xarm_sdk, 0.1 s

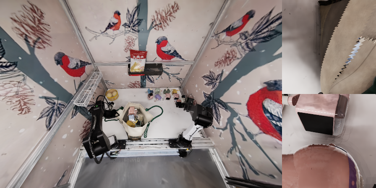R 423 -436 43, 71 -1 -70, -4 -100 -2, 90. L 221 281 174, 26 -53 -81, -5 -84 54, 10. Camera -120 59 884, 65 -1 -76, -2 -100 0
right.set_servo_cartesian([422.5, -436.3, 43.4, -178.6, -45.3, -3.1])
right.set_gripper_position(839)
left.set_servo_cartesian([220.7, 280.7, 173.9, 146.4, -14.1, 5.6])
left.set_gripper_position(97)

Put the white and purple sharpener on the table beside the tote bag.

right.set_servo_cartesian([414.4, -409.8, 126.5, -175.8, -51.0, -1.8])
right.set_gripper_position(846)
left.set_servo_cartesian([220.5, 280.6, 173.8, 146.4, -14.0, 5.7])
left.set_gripper_position(46)
